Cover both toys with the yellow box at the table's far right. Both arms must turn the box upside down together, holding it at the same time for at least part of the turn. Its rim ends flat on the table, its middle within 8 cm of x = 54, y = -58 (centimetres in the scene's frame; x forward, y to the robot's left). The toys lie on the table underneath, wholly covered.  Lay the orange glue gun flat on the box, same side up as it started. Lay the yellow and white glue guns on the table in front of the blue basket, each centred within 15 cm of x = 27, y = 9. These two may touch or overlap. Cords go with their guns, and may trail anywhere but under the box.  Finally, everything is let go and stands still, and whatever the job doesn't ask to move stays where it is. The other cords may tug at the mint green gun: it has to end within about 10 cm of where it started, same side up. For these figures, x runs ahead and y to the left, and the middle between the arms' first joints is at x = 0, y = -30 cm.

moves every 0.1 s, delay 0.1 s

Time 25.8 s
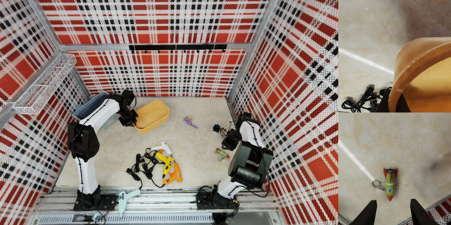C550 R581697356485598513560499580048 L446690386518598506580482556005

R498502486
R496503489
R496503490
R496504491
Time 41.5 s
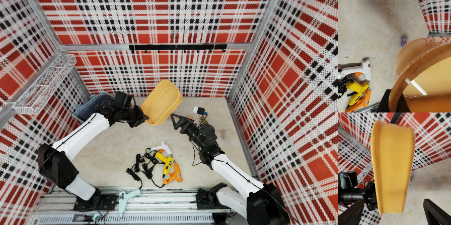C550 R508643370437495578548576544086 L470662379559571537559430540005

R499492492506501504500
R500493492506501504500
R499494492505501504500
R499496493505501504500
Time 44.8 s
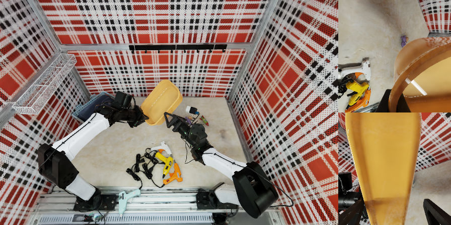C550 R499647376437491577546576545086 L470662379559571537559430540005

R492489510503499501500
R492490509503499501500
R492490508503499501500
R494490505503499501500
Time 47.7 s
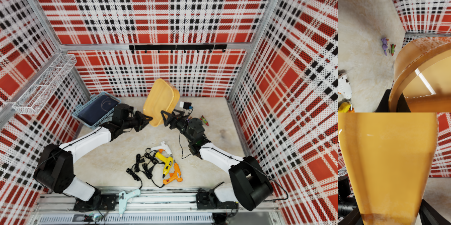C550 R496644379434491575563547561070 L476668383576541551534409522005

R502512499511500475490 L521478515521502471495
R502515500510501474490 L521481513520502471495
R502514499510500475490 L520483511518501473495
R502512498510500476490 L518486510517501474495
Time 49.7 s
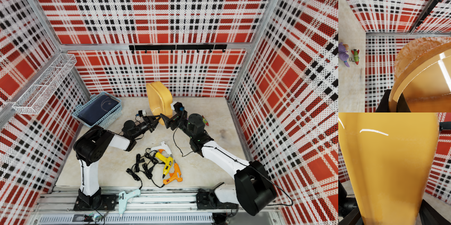C550 R496644379433501574574496567070 L488672391583487555489401494005

R500504499 L503503501
R499504498 L502502500
R499502498
R498502498
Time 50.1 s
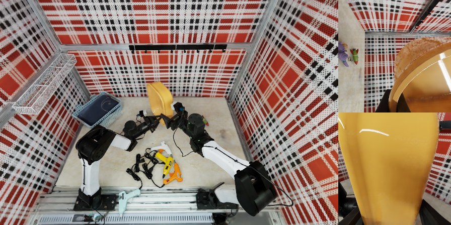C550 R496644379433502574574495567070 L489673391583486554488401494005

R499502498
R498502498
R499502499
R499502498
R499502499
R498502498
R498502498
R499501499
R499501499
hold
R499501499 L500500500500500500540
L500500500500500500540
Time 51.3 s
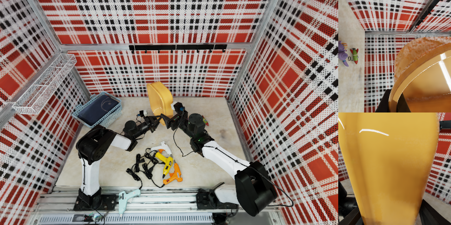C550 R496645379433503574574495568070 L490673391584486553487401494011

L500501501500498500539
R504490505504504502490 L498505503498497501513
R505489506505505503490 L498505503498496501507
R505489506505504503490 L498506503498497501500
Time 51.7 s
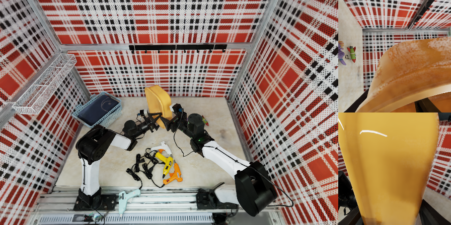C550 R495648378430507571571496571070 L490672390585485550487401493055

R504489505504504503490 L499506503498497501500
R503491504503503502490 L499506502498498501500
R502494503502502501490 L497504498
R501496502 L494502494500500500500
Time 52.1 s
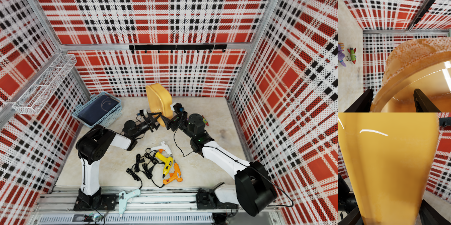C550 R496646379431504573573495569070 L489672391584485552487401493056

R502499501501498499490 L487512489496499504500
R502502500501495497490 L481517485492499507500
R513509506503496491490 L478521485489497510500
R523515513505499485490 L478520487487495512500
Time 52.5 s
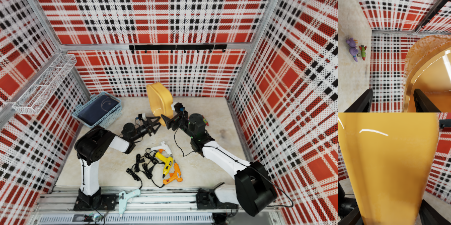C550 R497645379432503573573494568070 L486679387584494554492400501056

R519516511504499486490 L485514491490496509500
R520523510503500482490 L489515487487496512500
R521527510503501478490 L491515482484495515500
R524531510504502474490 L492513476481495518500
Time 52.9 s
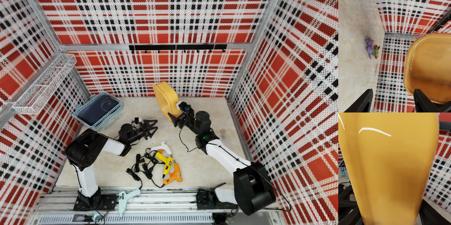C550 R506648384435507576574480565070 L481684384581510558503401513056

R526533511504503473490 L494511473481495519500
R525533510504503472490 L495517472479495520500
R525534510504503471490 L494524472477494521500
R525535510505503471490 L493522474477494522500
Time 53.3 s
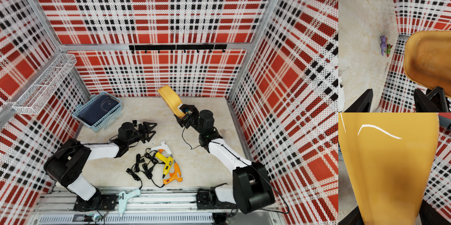C550 R514654388442516580570459559070 L480684376575531558518406528056

R527535510505503471490 L493515475478493521500
R527536510504504471490 L492511475479493520500
R528537509504504471490 L491511474479493520500
R527536509504504471490 L490512473478492520500
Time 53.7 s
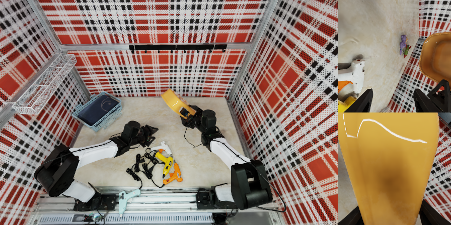C550 R523661392452523585559437551070 L481687369565555553534417545056

R528536509504504471490 L490511472477492520500
R528532510505505472490 L489510471477492520500
R528528510507505472490 L489512471477491520500
R528526511507504472490 L488517470476491522500
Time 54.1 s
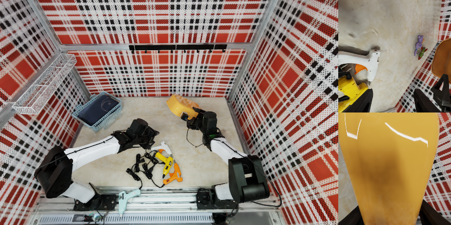C550 R532670395464530588543421544070 L482686363552573544544433559056

R528524511508504472490 L487520468475491523500
R529523512508505472490 L486518468476491523500
R528522511509505472490 L485515468476491523500
R527524510507504474490 L485513468476491523500
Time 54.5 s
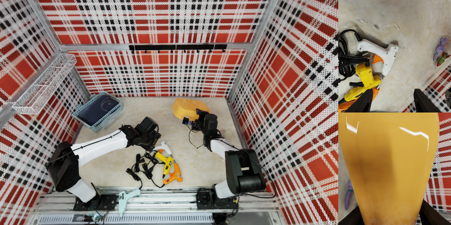C550 R540678398477532592522410537070 L483689357535589531552455573056

R525523509506504476490 L484512468477491522500
R518516506504503482490 L483510472482492518500
R513515504502502487490 L482509474483493517500
R510514502501501491490 L484506477485493516500
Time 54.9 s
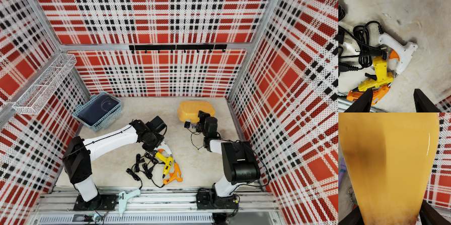C550 R547685401488531594504405532070 L483691351519597516554476581056

R509517501499501493490 L488504479486494514500
R508520499497501494490 L489505479487495513500
R504515498497500496490 L491505482489495511500
R502510498498499498490 L494504486491496510500
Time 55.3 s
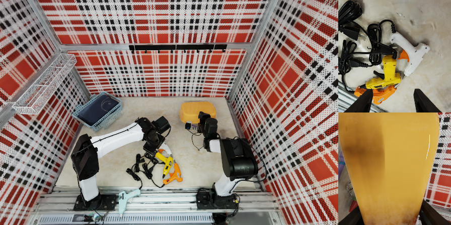C550 R550689402491531595498405531070 L483692348510599508553488584056

R501508498 L497503488492496508500
R501508498 L498503489492497508500
R500509498 L499503489492497507500
R500510497497499500490 L497503489493497507500
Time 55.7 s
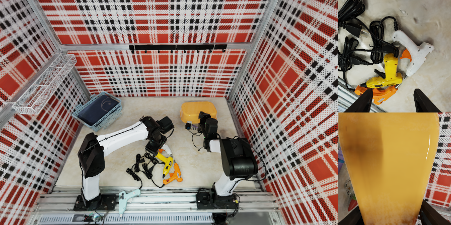C550 R550688402492530595497405530070 L485693348505600505553493585056

R500509498497499500490 L494502488493497506500
R500506498 L491501488494497505500
R499503499 L491500489494497505500
R498502499 L492501489495497504500
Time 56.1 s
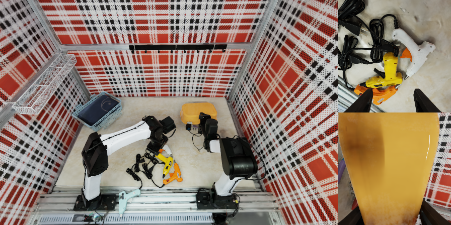C550 R551690402492532594496405532070 L485694348504600503553496585056

R498502499 L492501489495497504500
R499502499 L493501490495498504500
R499502499 L495501492496499503500
L497501495
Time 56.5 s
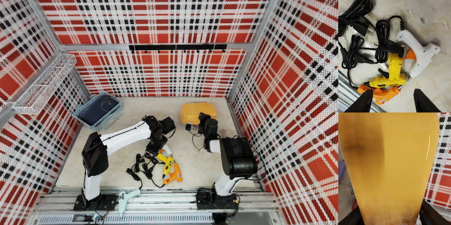C550 R551690401492532594496405532070 L484693346501600500551500586056

L499501498
hold
hold
hold
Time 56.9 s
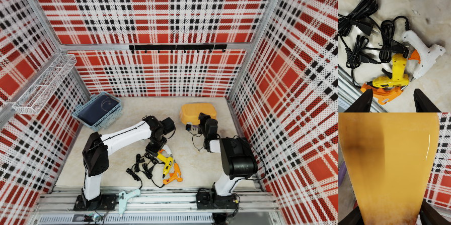C550 R551691401492533594496406533070 L483694345499600498550502586056

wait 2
R501496503504500500490 L507504504502500498500
R500493505508500500490 L512509508504500496500
R500505505507500500490 L515520509504500496500
R501516503505500500490 L516530509503500496500
R501522502503500500490 L510538505501500499500
R501520501502500500490 L506539503
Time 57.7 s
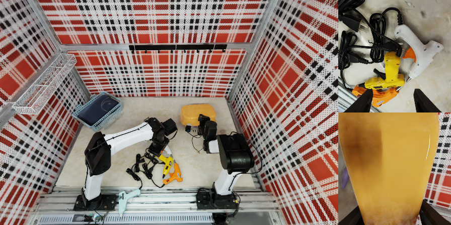C550 R551697401491532594496405532070 L487699347502600500551499586056

R501508502504500500490 L504528502
R501502503504500500490 L503522502501500500500
R501501503505500500490 L502518502
R501502503504500500490 L500518500
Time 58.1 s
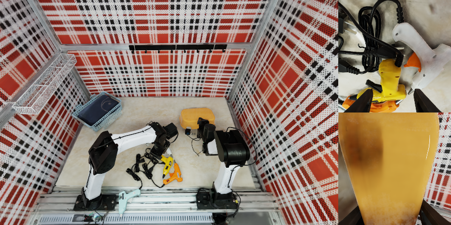C550 R551703401491534594496406534070 L488707347502600500551499586056

R501505502 L497518499
R501503502502500500490 L497516499
R501501502 L497514500500500501500
R501502501 L497513500
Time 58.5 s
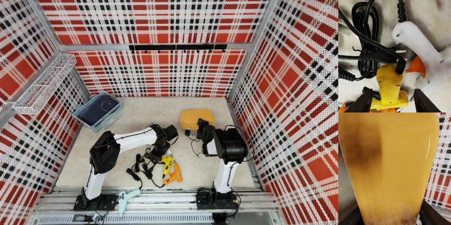C550 R551706401491534594496406534070 L488711346502600499551500586056

R501504501501500500490 L497514500
R501504500 L496511499
R501503500 L496510499
R501503500 L495510499500500502500
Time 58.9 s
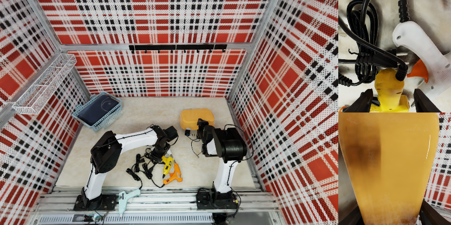C550 R551706401491533594496406533070 L488713346501600499551500586056

R501503500 L496509499
R501503500 L495508499
R501503500 L496507499
R501503500 L496506499
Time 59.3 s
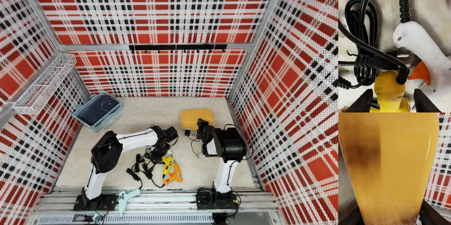C550 R551706401491533594496405532070 L488714346501600499551501586056

R501502499 L496506499
R501502499 L496506499
R500502499 L496504499
R500502499 L498502500
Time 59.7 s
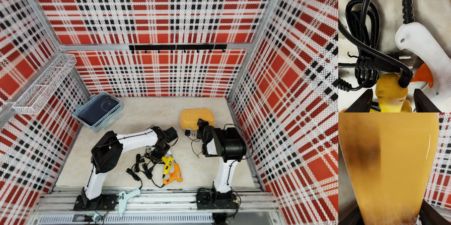C550 R551706401491532594496405532070 L487715346500600498551501586056

R500502499 L499501501
R500502499
R500502499
hold
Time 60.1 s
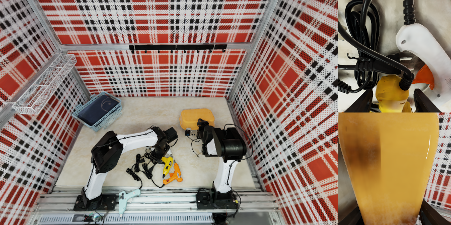C550 R551706401491532594496405532070 L487716346500600499552501586056

hold
hold
R500502500499501500518 L499500500499500500460
R501502500499501500518 L499500500499500500460
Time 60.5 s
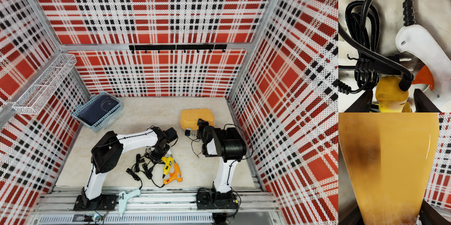C550 R551706401491532594496405532070 L487716346500600499551501586047

R501502500499501500517 L499500500499500500461
R501501500 L500500500499500500469
L500500500500500500469
L500500500500500500469
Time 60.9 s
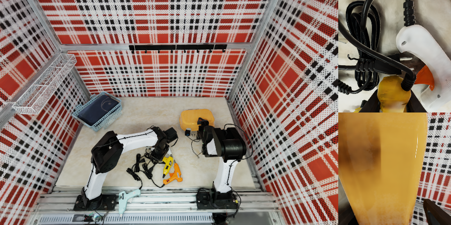C550 R551706401491533594496405532086 L487716346500600499551501586032

R501510496494500499500
R501519493488500499500
R500517494489500499500
R500511496488500499500
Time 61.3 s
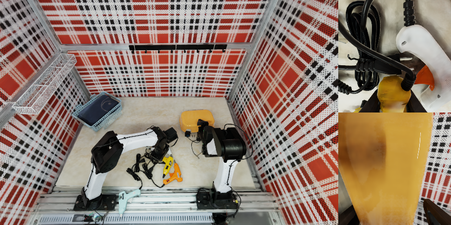C550 R551710400492538592496407538086 L487716346500600499551501586032

R500511496485500498500
R501508496483500498500
R501505495483500498500
R501503493484500498500
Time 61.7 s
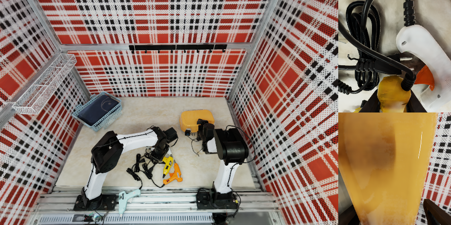C550 R551710400492546588496411546086 L487716346500600499551501586032

R501500491486500498500
R501500487488499498500
R501499486489499498500
R500498489492499499500
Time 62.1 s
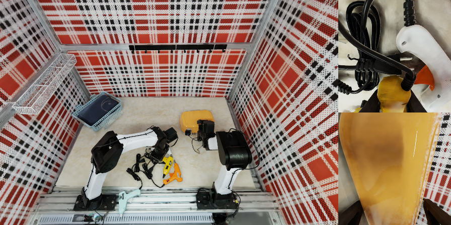C550 R552711398493557582495418557086 L487716346500600499551501586032

R500497490493499499500
R500495491495499499500
R500494491495499499500
R500494493496499499500
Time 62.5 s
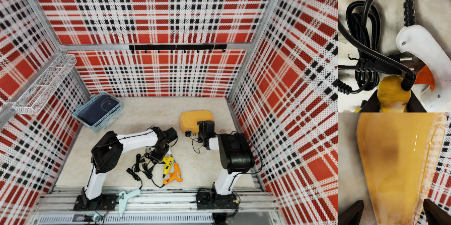C550 R552711395493563578495422562086 L487716346500600499551501586032

R500491496
R499487498
R499487500
R499487502
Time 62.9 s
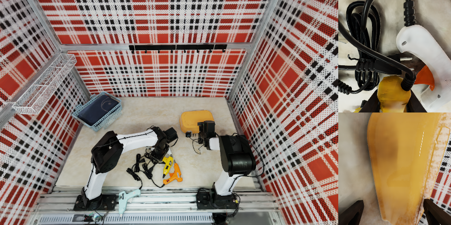C550 R552711392494566575495425565086 L487716346500600499551501586032

R499488503
R499488504
R499488504503499499500
R499488505503499499500
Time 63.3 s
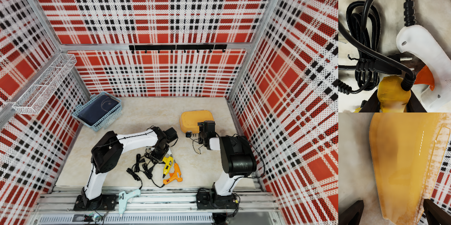C550 R552711392494566575495425566086 L487716346500600499551501586032

R499492503
R500497502
hold
hold
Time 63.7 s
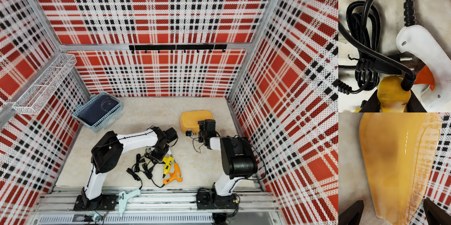C550 R552708393494564576494423564086 L487716346500600499551501586032

hold
R501501492496500500463 L497493497499505501490
R501501485493500500463 L493486495498510502490
R501490476491500500479 L491470493498517502490
